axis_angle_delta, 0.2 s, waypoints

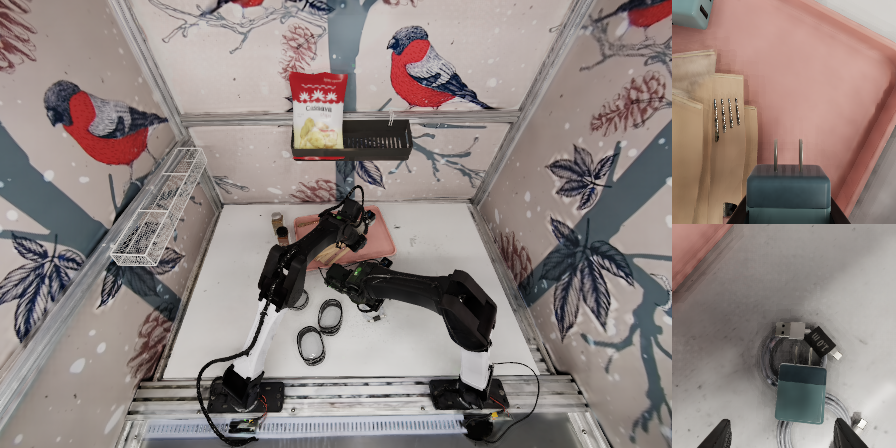R 276 -61 78, 44 -31 -85, -64 -77 -5, 56. L 483 -31 62, 33 -39 -86, -76 -65 0, 39. Camera -122 56 887, 65 0 -76, -1 -100 -1

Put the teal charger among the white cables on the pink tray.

right position: -0.4 -1.2 -0.4; rotation: -0.93 0.20 -0.30 5.3; gripper: 5.6
left position: 1.2 -2.2 -0.3; rotation: -0.13 0.00 -0.99 7.7; gripper: 3.4
